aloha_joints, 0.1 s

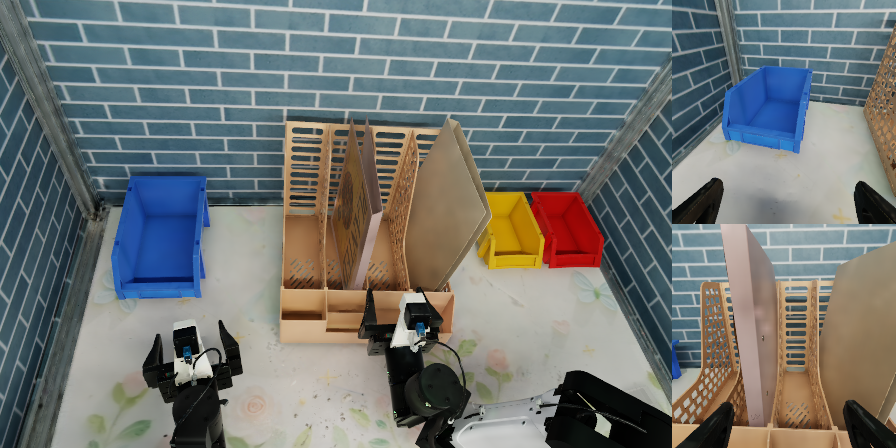R joints 52 120 53 79 52 -9, 396 -6 179, 99 0 12, 0 -100 0, 76. L joints -4 90 11 72 -16 -2, 363 323 130, 97 20 -12, 20 -98 0, 88. Camera 2 200 861, 62 -14 -77, -9 -99 10
[-0.072, 1.569, 0.195, 1.259, -0.273, -0.035, 1.00, 0.913, 2.100, 0.931, 1.371, 0.906, -0.161, 0.85]

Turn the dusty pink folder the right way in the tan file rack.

[-0.072, 1.569, 0.195, 1.259, -0.273, -0.035, 1.00, 0.942, 2.202, 1.134, 1.358, 0.942, -0.233, 0.85]
